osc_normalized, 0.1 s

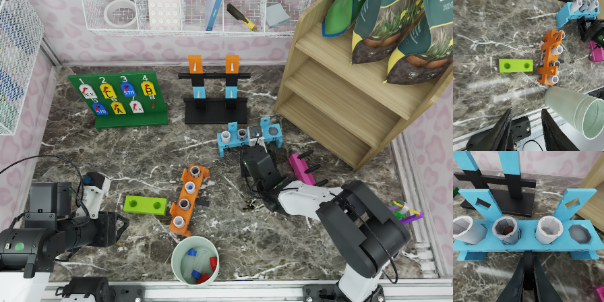R 402 -84 41, 80 13 -59, 17 -99 0, 13. L 163 246 170, 32 -34 -88, -12 -94 32, 42. Camera 21 -1 896, 40 -1 -91, 0 -100 1

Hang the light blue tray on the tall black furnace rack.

[0.001, 0.000, 0.065, -0.006, 0.006, -0.013, 1.00, 0.000, 0.000, 0.000, 0.000, 0.000, 0.000, 0.12]
